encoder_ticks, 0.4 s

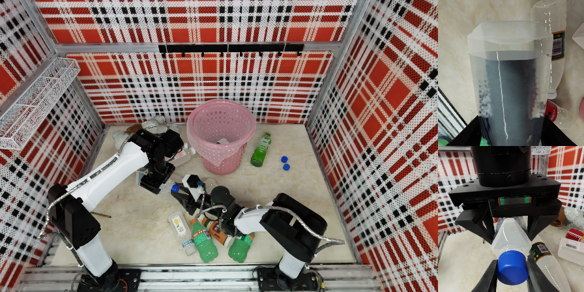R joints 52 96 33 62 -13 4, 248 76 186, 43 90 -2, 90 -43 -9, 30. L joints -35 101 98 -88 -8 -100, 275 141 179, 5 13 -99, 91 -42 -1, 59. Camera -122 -72 878, 64 0 -77, -1 -100 0
2637,3145,2421,2759,1898,2095,30,1647,3202,3164,1050,1960,906,59

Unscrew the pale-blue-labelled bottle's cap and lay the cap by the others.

2640,3133,2403,2773,1906,1366,0,1647,3202,3164,1049,1959,908,19
